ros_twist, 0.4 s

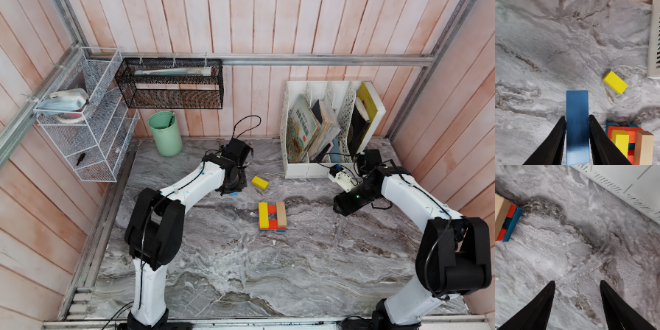R 351 -263 101, 26 17 -95, 52 -86 -1, 60. L 442 101 100, 45 -4 -89, 11 -99 10, 30. Camera -120 60 886, 63 -1 -77, -2 -100 0

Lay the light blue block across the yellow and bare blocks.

right_twist: {linear: {x: -0.002, y: 0.003, z: -0.004}, angular: {x: 0.00, y: 0.01, z: 0.00}}
right_gripper: {position: 0.061}
left_twist: {linear: {x: -0.091, y: -0.111, z: -0.002}, angular: {x: -0.01, y: 0.02, z: -1.50}}
left_gripper: {position: 0.019}
